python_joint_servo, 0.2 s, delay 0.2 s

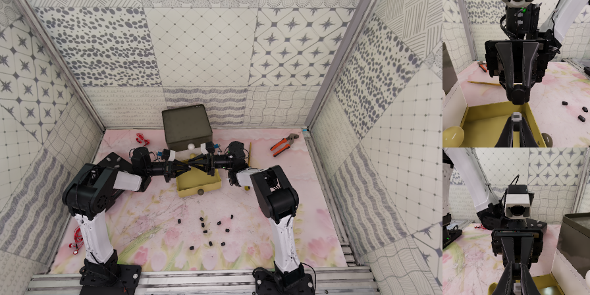R joints 26 125 71 58 -71 4, 377 51 189, -11 99 3, 99 11 -1, 11. L joints -11 115 51 55 73 10, 377 71 149, 11 -99 -3, -99 -11 0, 9. Camera -91 -79 908, 61 2 -79, 4 -100 1
right.servo_j([0.450, 2.184, 1.245, 1.014, -1.241, 0.063])
right.gripper.move(0.011)
left.servo_j([-0.186, 2.014, 0.883, 0.963, 1.269, 0.179])
left.gripper.move(0.009)

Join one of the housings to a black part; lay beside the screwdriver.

right.servo_j([0.450, 2.210, 1.240, 1.041, -1.239, 0.068])
right.gripper.move(0.000)
left.servo_j([-0.188, 1.986, 0.893, 0.933, 1.267, 0.177])
left.gripper.move(0.000)
